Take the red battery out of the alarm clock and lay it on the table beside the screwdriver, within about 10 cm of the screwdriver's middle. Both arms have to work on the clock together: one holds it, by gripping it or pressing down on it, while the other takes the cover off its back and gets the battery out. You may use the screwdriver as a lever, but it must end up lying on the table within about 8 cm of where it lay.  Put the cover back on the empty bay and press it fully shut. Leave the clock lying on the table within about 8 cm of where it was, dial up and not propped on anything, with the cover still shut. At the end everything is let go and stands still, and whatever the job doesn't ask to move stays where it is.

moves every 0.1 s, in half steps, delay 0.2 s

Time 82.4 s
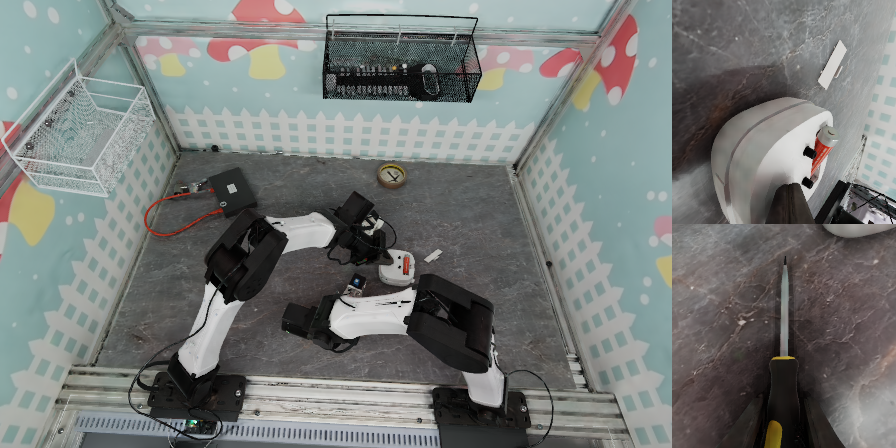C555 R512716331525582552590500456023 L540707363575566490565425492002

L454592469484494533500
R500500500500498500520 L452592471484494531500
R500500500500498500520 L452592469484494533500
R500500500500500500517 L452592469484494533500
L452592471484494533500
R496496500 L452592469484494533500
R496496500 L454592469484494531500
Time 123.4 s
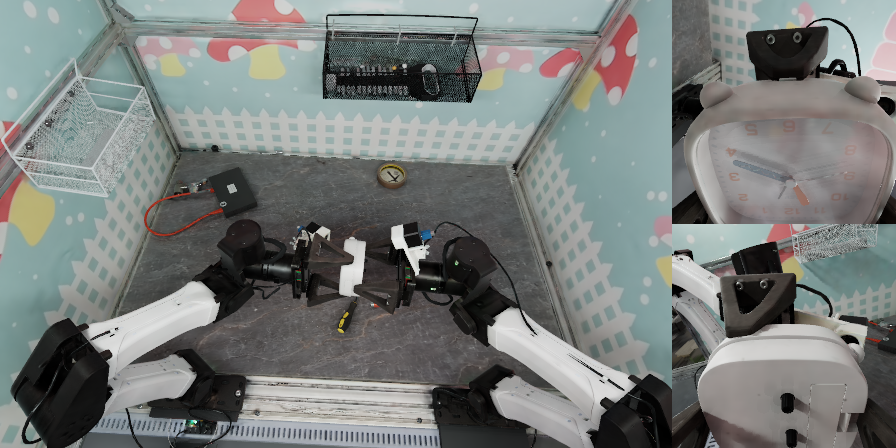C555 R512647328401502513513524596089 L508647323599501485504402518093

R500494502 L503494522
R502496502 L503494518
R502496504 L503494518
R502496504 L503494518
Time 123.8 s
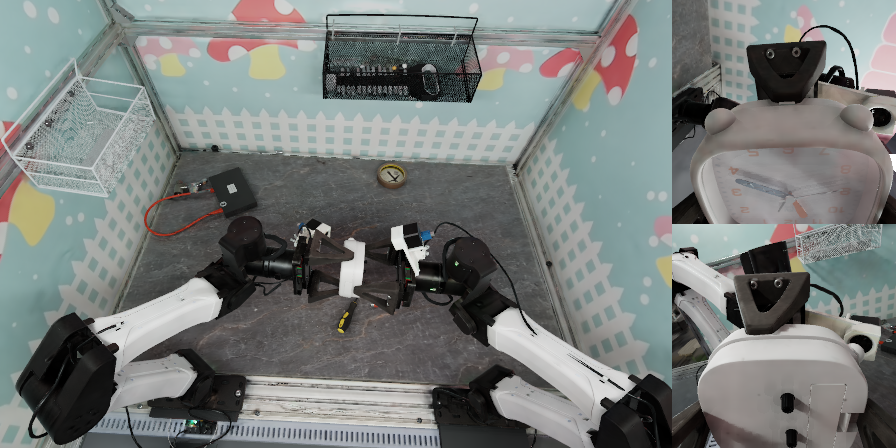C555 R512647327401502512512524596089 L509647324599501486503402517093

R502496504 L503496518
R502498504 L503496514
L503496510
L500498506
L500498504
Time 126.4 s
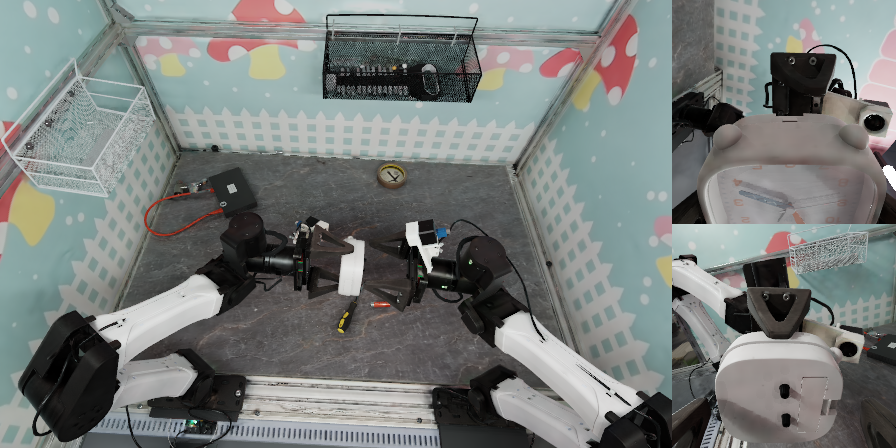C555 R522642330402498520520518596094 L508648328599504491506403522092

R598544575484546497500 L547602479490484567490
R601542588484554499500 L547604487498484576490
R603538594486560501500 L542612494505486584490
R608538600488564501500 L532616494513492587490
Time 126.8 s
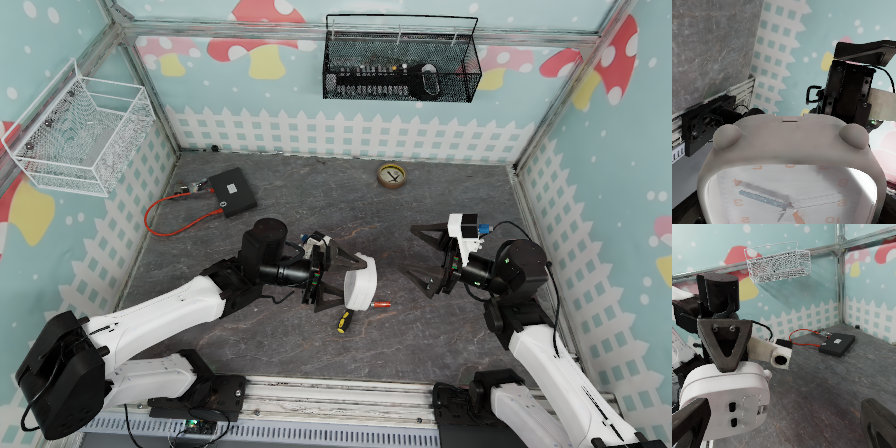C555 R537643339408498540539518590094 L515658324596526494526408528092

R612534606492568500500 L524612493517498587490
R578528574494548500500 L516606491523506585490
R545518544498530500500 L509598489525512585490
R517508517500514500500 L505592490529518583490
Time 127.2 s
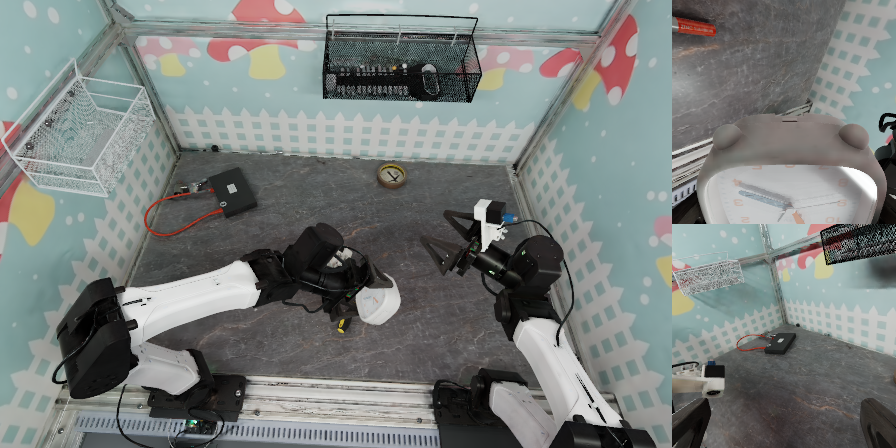C555 R555648355428502569568523570094 L525674322576565498564427525092

R509508510500508500500 L501588488529522583490
R506510506 L497584486531528580490
R506510504 L493580486531530580490
R504512504 L487578487530534578490
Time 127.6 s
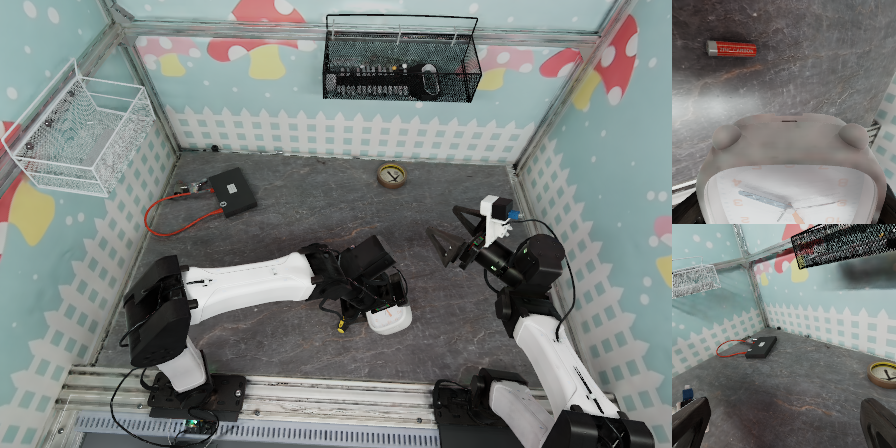C555 R557647357431501573571521567094 L532685320548588502587452508092

R502512502 L481576489532536578490
R500512502 L471580492528530567490
R500508500 L466584494523526559490
L458578498514516543490
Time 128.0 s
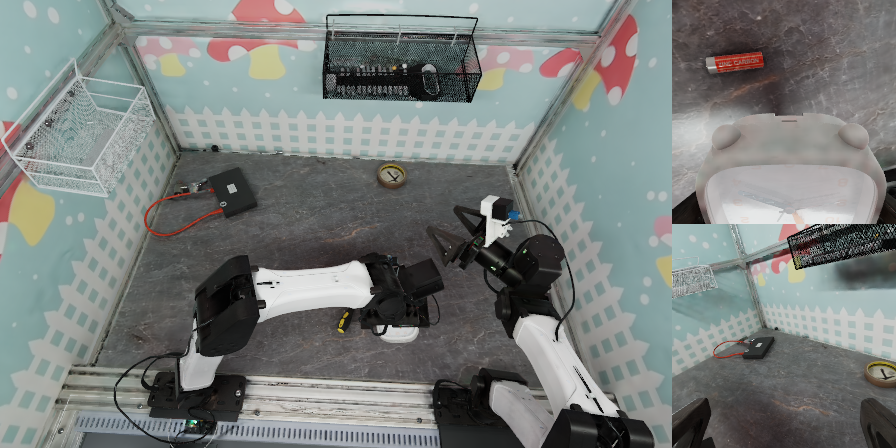C555 R557648357432501574572522566094 L538695318523597509597477491092

L464568502510510532490
L468550502507506520490
L472542500505506516490
L470536496503506516490
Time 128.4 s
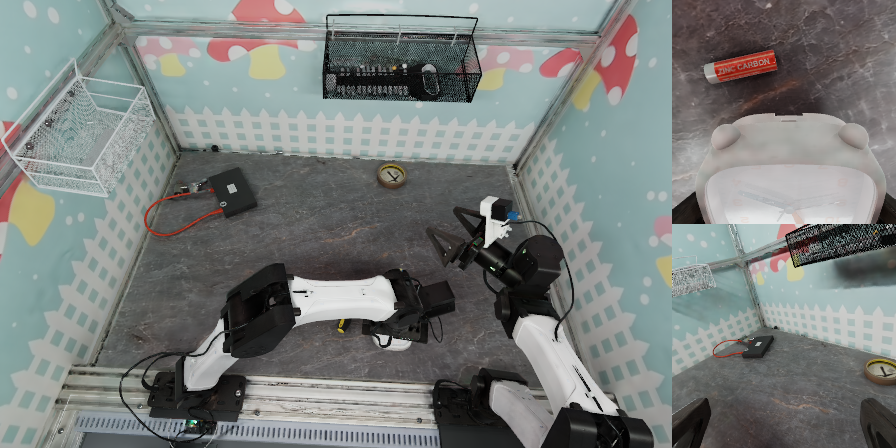C555 R557649357433501574572522566094 L537706318509599514598494483092

L472528496503504516490
L472524496501504516490
L470524494501504516490
L468524494501504516490
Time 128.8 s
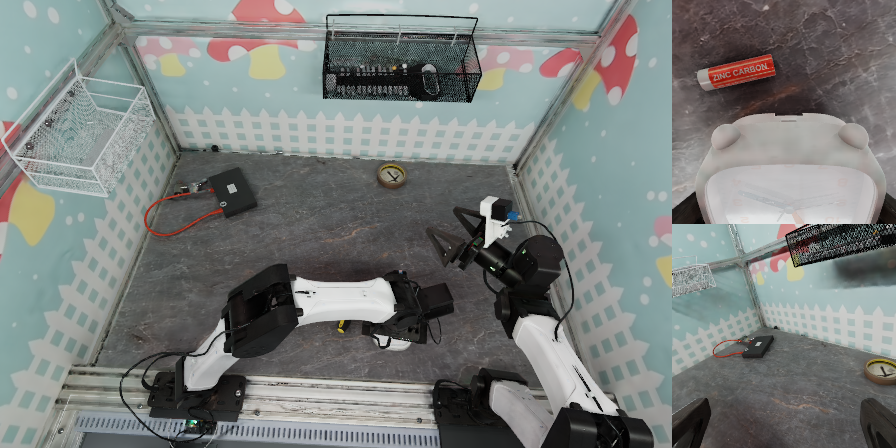C555 R557649357433501574572522566094 L537707318510598515598493482092

L468524494501504516490
L472520494501502516490
L480512495501502512490
L486504497500502508490
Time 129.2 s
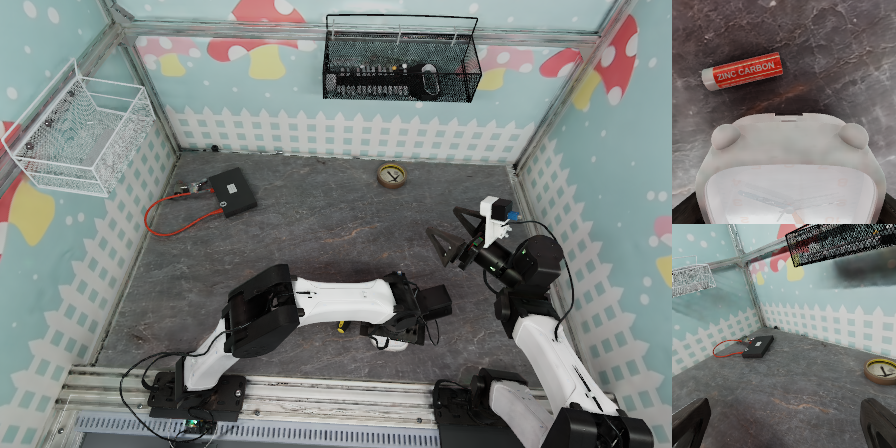C555 R557649357433501574572522566094 L535710318506599516598497481092

L492498498
L494498498
hold
hold
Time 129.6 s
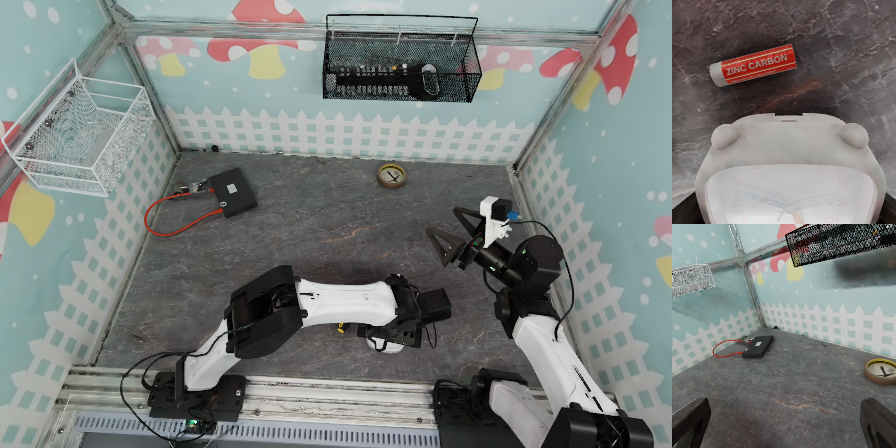C555 R557649357433501574572522566094 L533711318503599516598500480092

hold
L504498500
hold
L504498500
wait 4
L504498502
hold
hold
hold
L502502502
L502508502
L502512502
L500516500
L498522500
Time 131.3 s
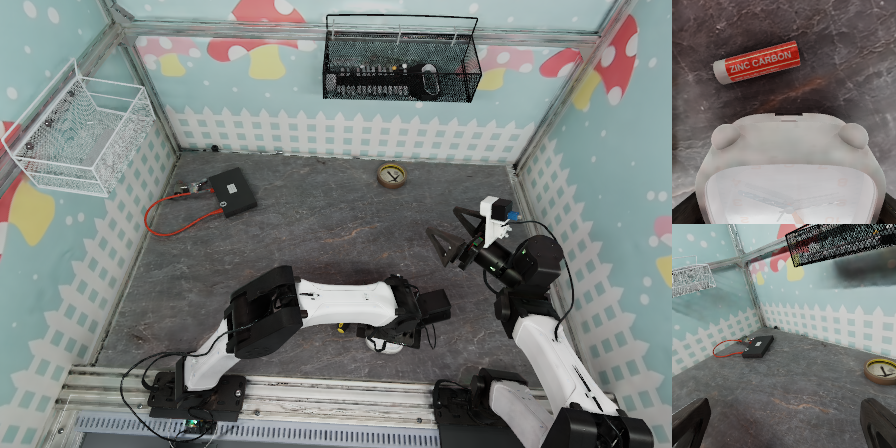C555 R557649357433501574572522566094 L533711318503599516598501480092

L494526498
L492526498
L500500500500500500490
hold
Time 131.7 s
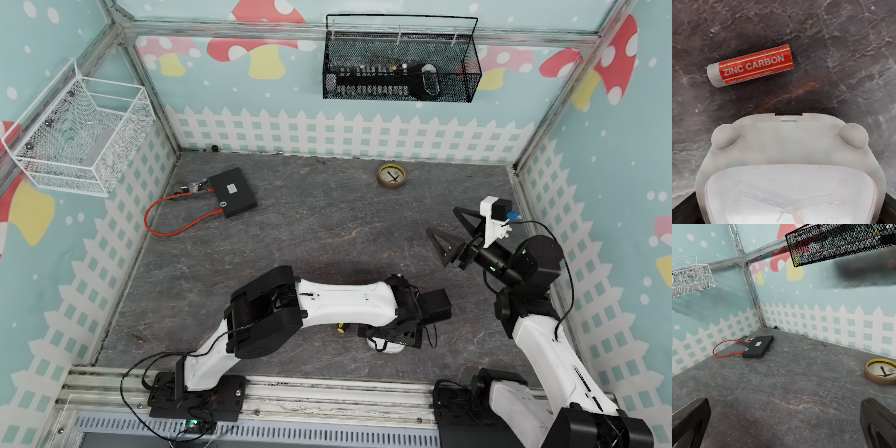C555 R557649357433501574572522566094 L534711318504599516598499480092

hold
hold
L500500500500500500514
hold
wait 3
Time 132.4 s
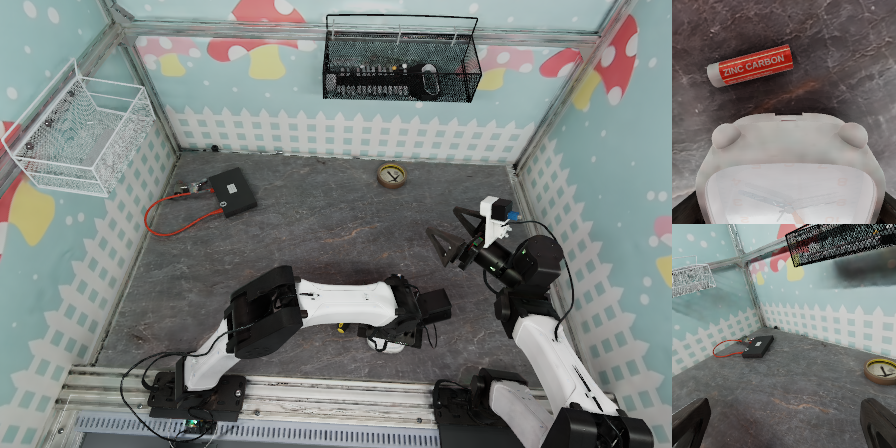C555 R557649357433501574572522566094 L534711318504599516598499480093

hold
L500494500
L500486498
L500478496
L500470494
L496464492
L494456492
L494462494
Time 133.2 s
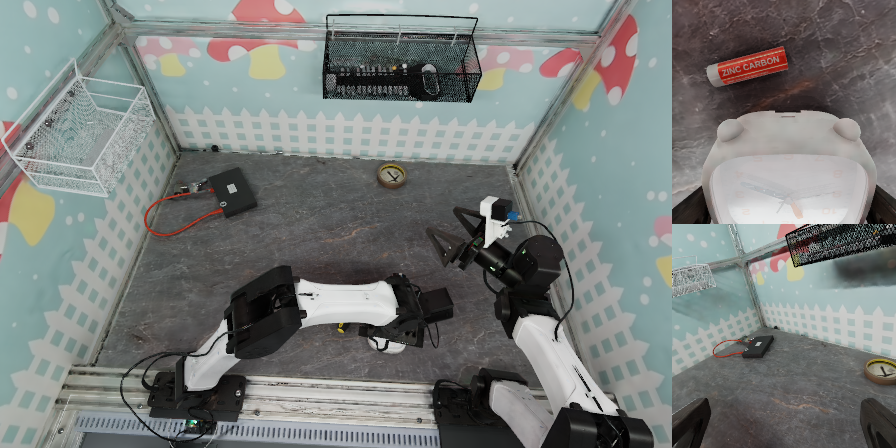C555 R557649357433501574572522566094 L535709317504599516598499479093

L494468496
L494474496
L494476498
L496476498
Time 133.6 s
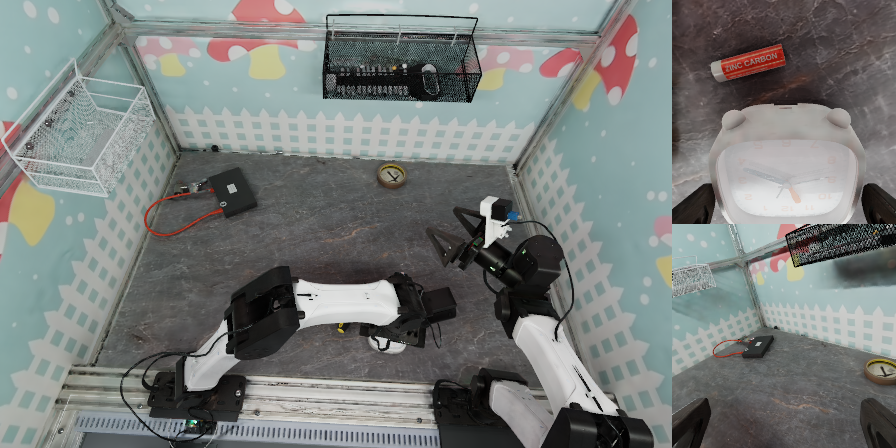C555 R557649357433501574572522566094 L534707317503599516598500479093

L496476498
L498476498
L500480500
L500488500
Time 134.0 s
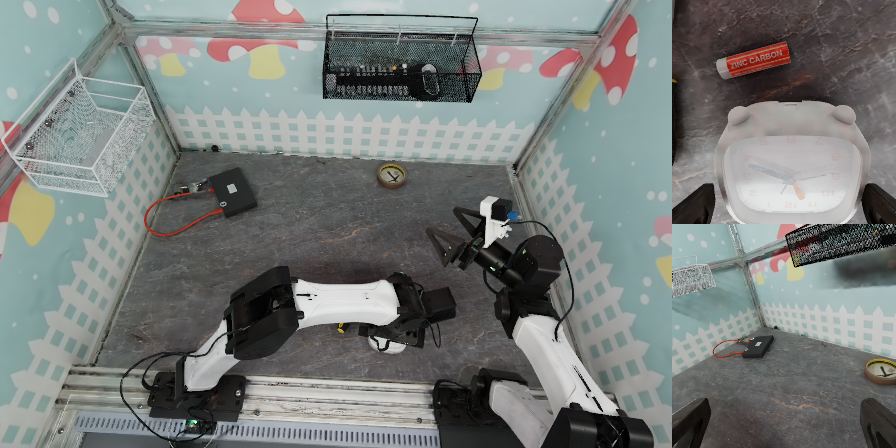C555 R557649357433501574572522566094 L534705317503599516598500479093

hold
L498504500
L498504500
L500504500
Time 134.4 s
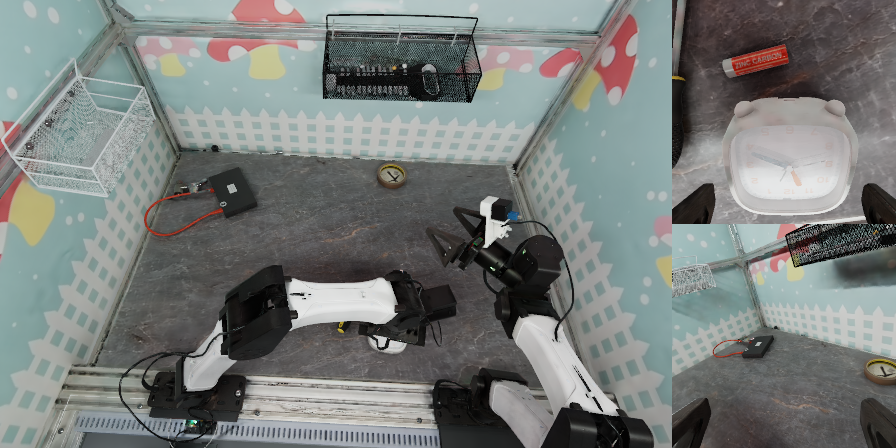C555 R557649357433501574572522566094 L534703316504599516598499480093

L500504500
L500504500
L500504500
L500504500
L500504500
L500504500
L500504500
L500504500
L500504500
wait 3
L495478480
L490452463
L487428445
L485406441
L486420463
L485446485
L484476499
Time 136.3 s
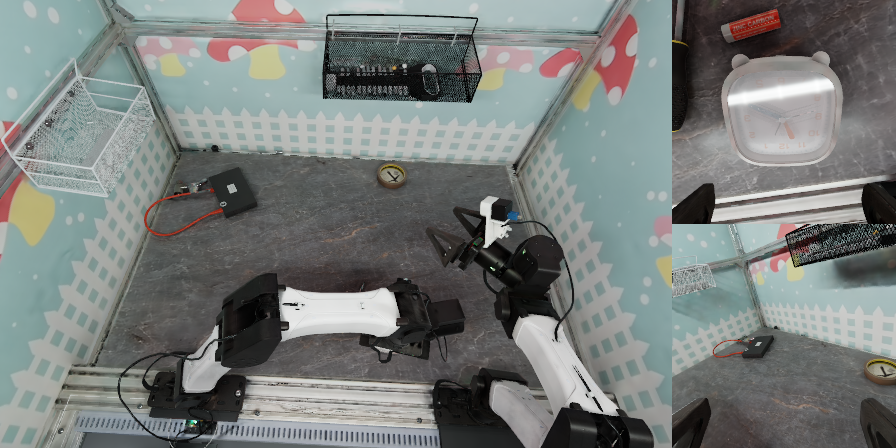C555 R557649357433501574572522566094 L534696308505599516597499478093

L486490505
L490490505
L492490504
L494490504
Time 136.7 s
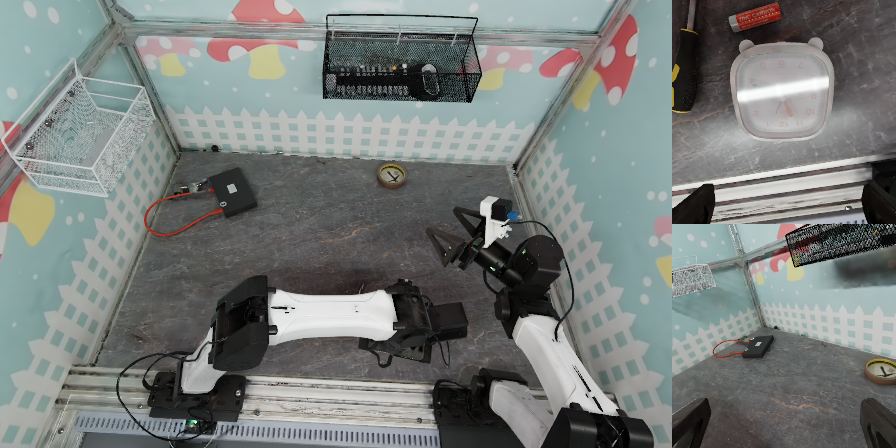C555 R557649357433501574572522566094 L533692306505599516598499478093

L496490504
L498490504
L500492502
L502494500
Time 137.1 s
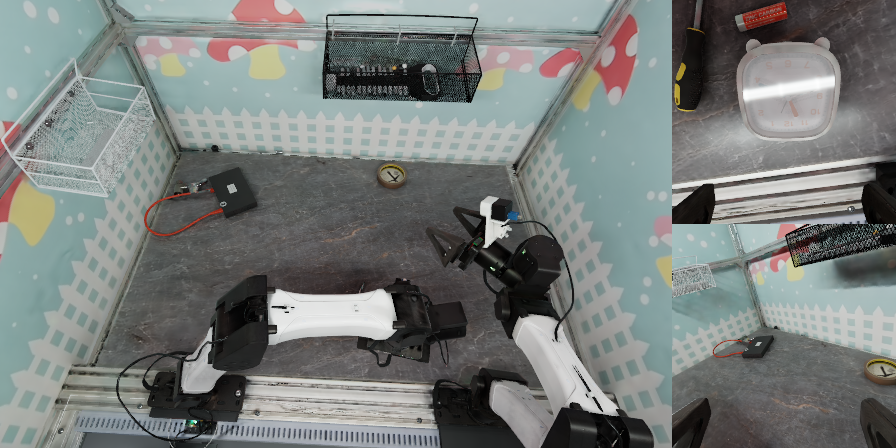C555 R557649357433501574572522566094 L532692306504599516598500479093

hold
hold
hold
hold
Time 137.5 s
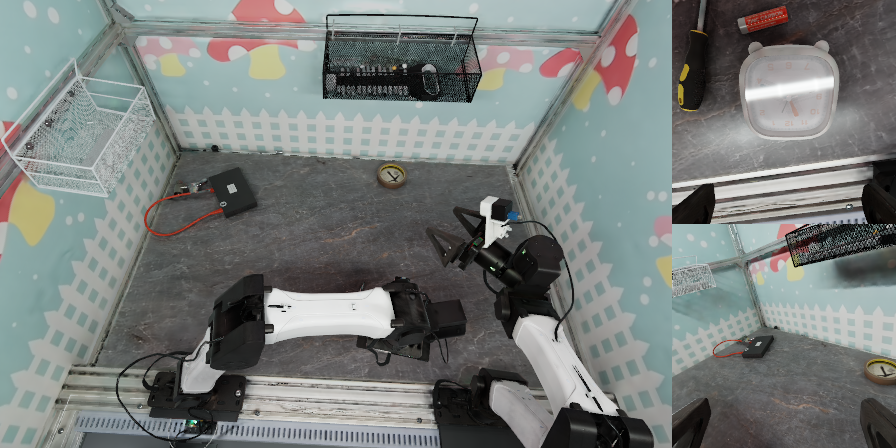C555 R557649357433501574572522566094 L532691306504599516598499479093

hold
hold
hold
hold
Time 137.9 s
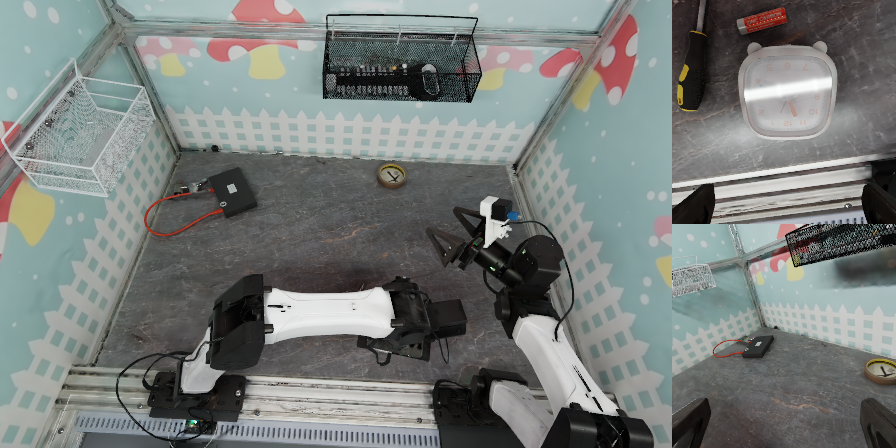C555 R557649357433501574572522566094 L532691306505599516598499479093

hold
hold
hold
hold
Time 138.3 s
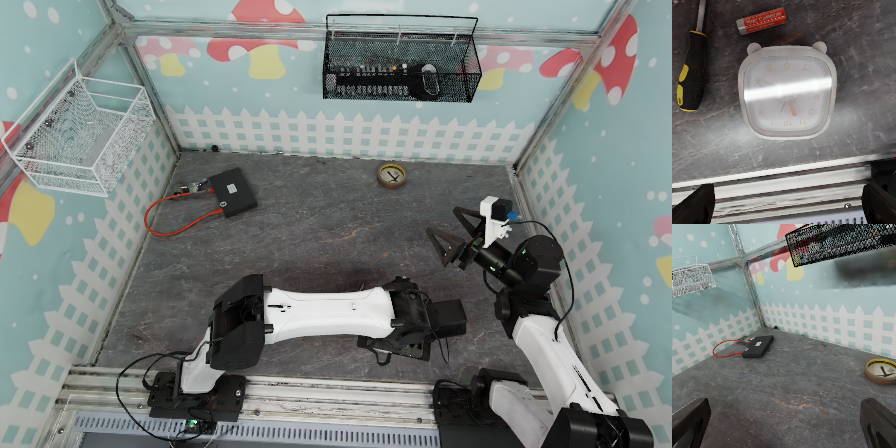C555 R557649357433501574572522566094 L532691306505599516598499479093

hold
hold
hold
hold
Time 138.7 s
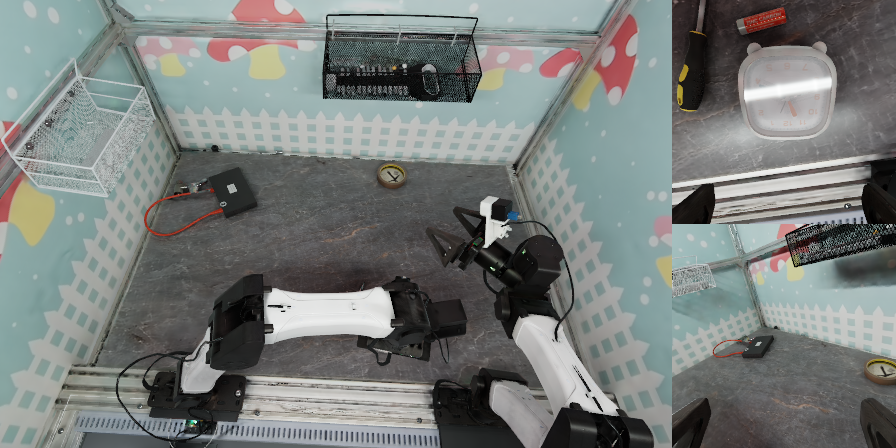C555 R557649357433501574572522566094 L532691306505599516598499479093

done
